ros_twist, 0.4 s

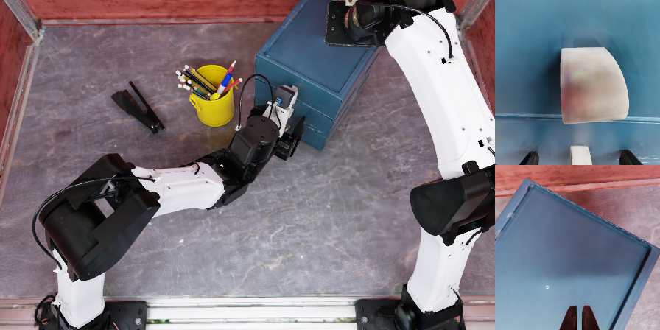R 472 -180 272, 56 -6 -82, -8 -100 2, 3. L 396 -80 110, 80 -50 -34, -53 -85 0, 58. Camera -18 0 822, 39 1 -92, -1 -100 -1

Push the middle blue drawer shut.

right_twist: {linear: {x: 0.000, y: 0.000, z: 0.000}, angular: {x: 0.00, y: 0.00, z: 0.00}}
right_gripper: {position: 0.002}
left_twist: {linear: {x: -0.027, y: 0.014, z: 0.004}, angular: {x: -0.01, y: 0.00, z: -0.01}}
left_gripper: {position: 0.056}
